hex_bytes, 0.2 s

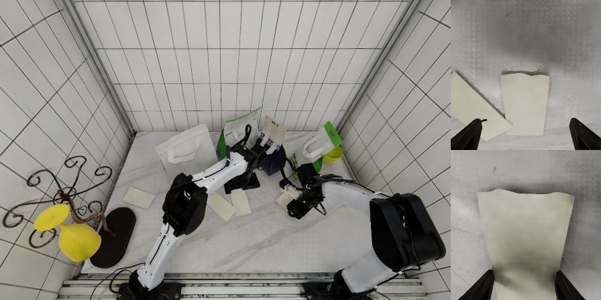R 294 783 339, -8 99 9, 77 1 64, 64. L 60 737 407, -2 100 9, 97 0 23, 90. Camera 803, 0 77 64, 100 0 0

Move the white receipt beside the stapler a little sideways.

7FC8028008008008005E0800800800800800800081
